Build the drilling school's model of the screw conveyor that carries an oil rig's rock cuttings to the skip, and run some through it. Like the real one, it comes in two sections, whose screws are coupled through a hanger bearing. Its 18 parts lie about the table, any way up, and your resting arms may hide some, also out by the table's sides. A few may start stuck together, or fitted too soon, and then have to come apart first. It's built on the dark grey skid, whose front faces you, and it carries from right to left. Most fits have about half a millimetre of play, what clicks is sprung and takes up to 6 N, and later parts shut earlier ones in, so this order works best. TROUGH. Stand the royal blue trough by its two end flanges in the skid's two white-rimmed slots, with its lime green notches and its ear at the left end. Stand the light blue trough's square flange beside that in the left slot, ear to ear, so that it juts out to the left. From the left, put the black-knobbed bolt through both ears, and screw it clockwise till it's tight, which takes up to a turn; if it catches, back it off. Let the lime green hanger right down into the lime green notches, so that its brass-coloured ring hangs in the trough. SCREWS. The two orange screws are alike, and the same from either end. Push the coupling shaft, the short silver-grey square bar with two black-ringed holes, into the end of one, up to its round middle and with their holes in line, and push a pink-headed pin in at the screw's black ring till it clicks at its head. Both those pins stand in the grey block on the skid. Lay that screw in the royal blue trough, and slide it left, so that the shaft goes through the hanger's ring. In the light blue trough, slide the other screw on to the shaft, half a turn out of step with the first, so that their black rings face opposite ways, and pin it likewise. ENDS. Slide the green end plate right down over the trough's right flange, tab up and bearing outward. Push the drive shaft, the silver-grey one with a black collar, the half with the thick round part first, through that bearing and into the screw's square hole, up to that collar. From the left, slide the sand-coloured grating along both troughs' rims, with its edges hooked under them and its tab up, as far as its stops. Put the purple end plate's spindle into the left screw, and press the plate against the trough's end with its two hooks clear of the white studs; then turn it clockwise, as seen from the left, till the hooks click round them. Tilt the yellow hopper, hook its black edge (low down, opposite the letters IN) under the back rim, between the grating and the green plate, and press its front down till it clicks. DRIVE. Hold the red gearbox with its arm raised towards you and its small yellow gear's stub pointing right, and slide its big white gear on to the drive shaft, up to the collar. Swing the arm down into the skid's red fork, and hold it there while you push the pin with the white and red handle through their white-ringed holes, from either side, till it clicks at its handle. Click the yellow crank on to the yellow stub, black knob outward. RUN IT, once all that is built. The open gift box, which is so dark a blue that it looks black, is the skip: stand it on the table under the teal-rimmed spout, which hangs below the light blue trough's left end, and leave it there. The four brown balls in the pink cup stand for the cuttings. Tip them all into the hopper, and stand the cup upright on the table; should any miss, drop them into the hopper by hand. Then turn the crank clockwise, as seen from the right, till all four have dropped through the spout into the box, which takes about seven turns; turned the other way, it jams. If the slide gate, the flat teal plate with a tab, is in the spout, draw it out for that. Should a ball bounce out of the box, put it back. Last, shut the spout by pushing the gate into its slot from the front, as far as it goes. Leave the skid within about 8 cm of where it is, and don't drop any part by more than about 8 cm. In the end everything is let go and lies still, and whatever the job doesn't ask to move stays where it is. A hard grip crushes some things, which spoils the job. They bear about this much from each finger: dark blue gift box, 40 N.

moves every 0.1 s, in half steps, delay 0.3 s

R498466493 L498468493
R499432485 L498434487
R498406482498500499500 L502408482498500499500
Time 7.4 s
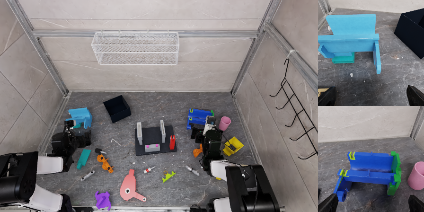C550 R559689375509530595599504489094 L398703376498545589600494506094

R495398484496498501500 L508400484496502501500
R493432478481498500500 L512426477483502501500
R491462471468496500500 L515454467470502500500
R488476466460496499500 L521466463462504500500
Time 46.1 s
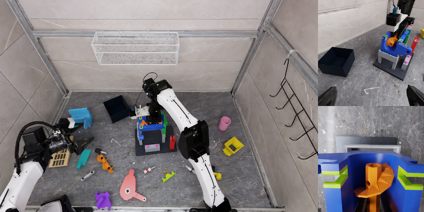C550 R489685375475597496488501599017 L424666353573525564566499425094

R511500499
R509500499
R508500501
R506500500
R506498502
R506500502
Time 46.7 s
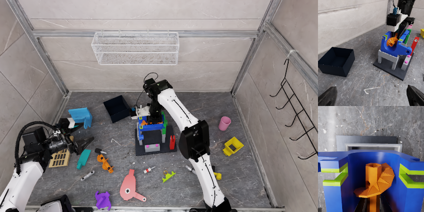C550 R490686375474597496488501599017 L424666353573525564566499425094

R504500501
R504498501
R504498501
R504498501
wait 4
R504500499
R507500498499502502490
R507500498
R504500499
hold
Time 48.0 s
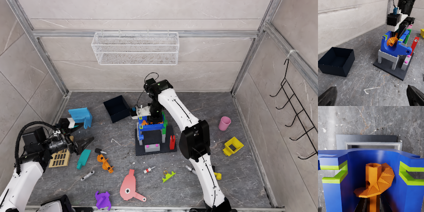C550 R490686375475597496489501599017 L424666353573525564566499425094

hold
R503500499498500499514
R503500499500500500505
hold
hold
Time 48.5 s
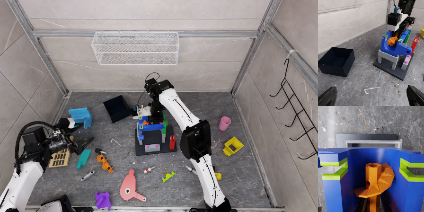C550 R491686375474597496489501599018 L424666353573525564566499425094

hold
hold
L529506491501514509500
L555510481502528518500
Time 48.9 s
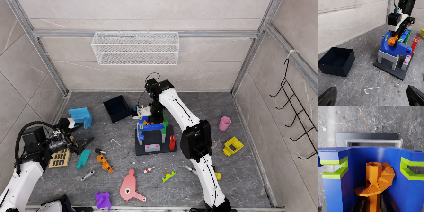C550 R492686375474597496489501599022 L424666353573525564566499425094

R502492501 L579514474504538527500
R504484499 L584518472504542533500
R506478500 L582526471503540535500
R506474500 L578530470500540536500
R504464493508506509500 L578532470500540536500
